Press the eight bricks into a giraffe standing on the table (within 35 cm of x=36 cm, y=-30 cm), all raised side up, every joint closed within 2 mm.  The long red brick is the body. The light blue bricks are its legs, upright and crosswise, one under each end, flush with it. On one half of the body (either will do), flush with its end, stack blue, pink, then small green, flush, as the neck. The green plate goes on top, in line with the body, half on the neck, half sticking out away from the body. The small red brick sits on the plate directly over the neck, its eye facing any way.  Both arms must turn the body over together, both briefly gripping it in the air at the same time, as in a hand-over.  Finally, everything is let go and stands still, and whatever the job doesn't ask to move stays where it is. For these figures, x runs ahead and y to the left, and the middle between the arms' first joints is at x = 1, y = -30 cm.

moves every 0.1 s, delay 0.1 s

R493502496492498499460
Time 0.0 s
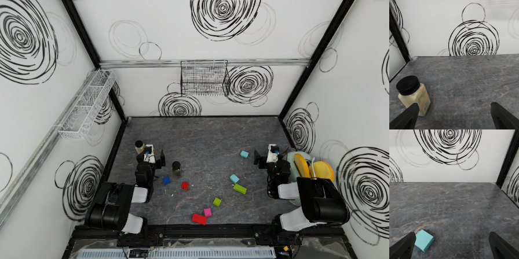C550 R594696376500520598600500500093 L444692374497516599600503502092

R486505491485495499460
R481506488479493498475
R476510488474492497495
R475521485469491496500
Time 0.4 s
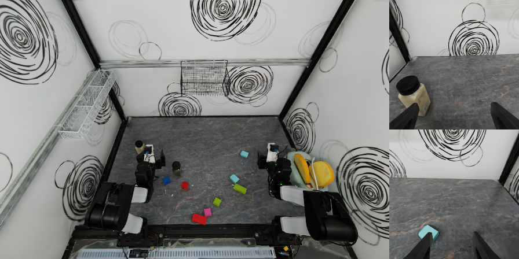C550 R591693374497528596600500503050 L444692374497516599600503502092

R476528481466491495500
R478529478466491494500
R478526477467491494500
R478521476468491493500
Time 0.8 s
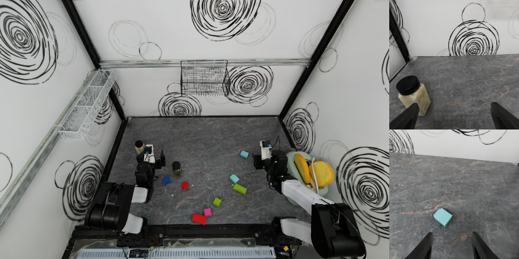C550 R583697371489556582599498515049 L444692374497516599600503502092

R479518476469491492500
R480519475469491491500
R482520474469491490500
R483519473470490490500
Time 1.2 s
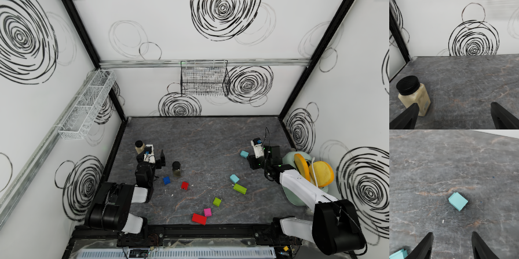C550 R575700367485575564597497525049 L444692374497516599600503502092

R483516473471490489500
R483514473471490489500
R483513472471490488500
R484512472472490488500
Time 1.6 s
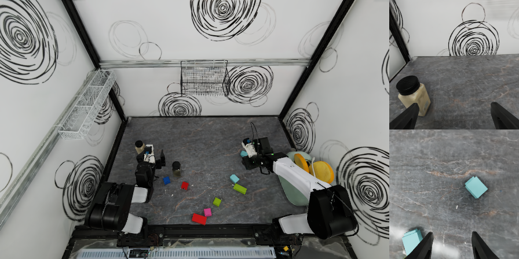C550 R569702363486588545594497535049 L444692374498516599600503502092

R485511471472490487500
R486510471473489486500
R487509471473489486500
R488509470473489485500
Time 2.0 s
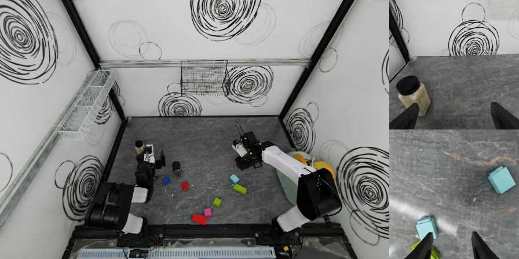C550 R561706359493598520588497547049 L444692374498516599600503502092

R489508470473489485500
R495505473479492488500
R498504474480493489500
R500502475482493489500
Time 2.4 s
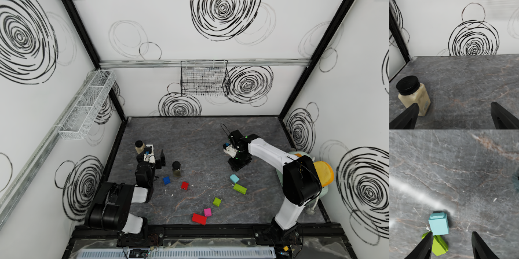C550 R556708356501600503584498555049 L444692374498516599600503502092

R498502479482493489500
R498503479484494490500
R502503480486495491500
R503503481487495491500
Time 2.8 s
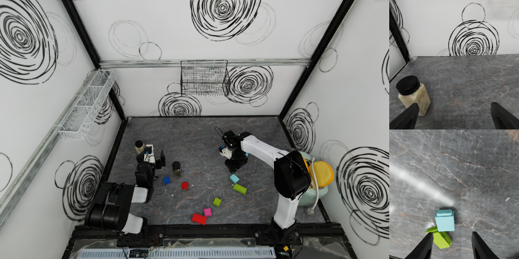C550 R554710353507599492580499559049 L444692374498516599600503502092

R503503483487495492500
R502504484487494492500
R503503484488495493500
R504500485490496494500
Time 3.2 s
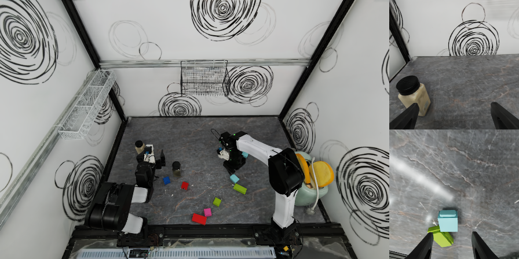C550 R553712352512598486578499562049 L444692374498516599600503502092

R505497486492497495500
R505496487493498495500
R505496488493498495500
R505496488493498495500
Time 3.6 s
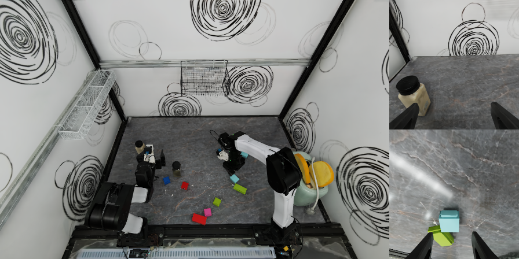C550 R553712351514598484577500563049 L444692374498516599600503502092

R505497489494499496500
R505498489495499497500
R504499492496500498500
R502500496
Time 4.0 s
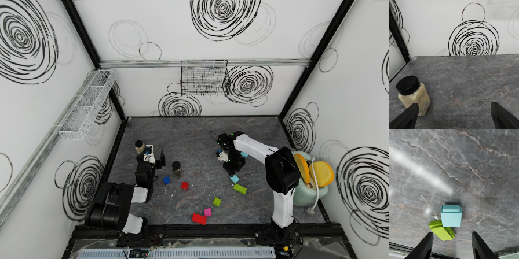C550 R553712349517597480577500564049 L444692374498516599600503502092

R501500498
hold
hold
hold
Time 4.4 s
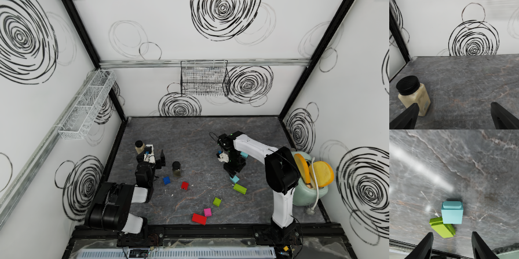C550 R554712348518596478577501564049 L444692374498516599600503502092

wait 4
R499509501 L502502487495505503460
R499518500502500499500 L504504474490510505460
R499526500 L508506462486516508475
R500531498 L508512458482518510500
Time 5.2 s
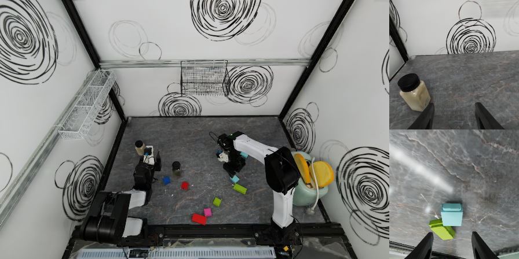C550 R554713348517596479576500565049 L445690370501518598600505498053

R500528499 L511526455477521512500
R500524501 L513537452472522513500
R499516502 L516540450471523514500
R500511501 L518536450472524514500
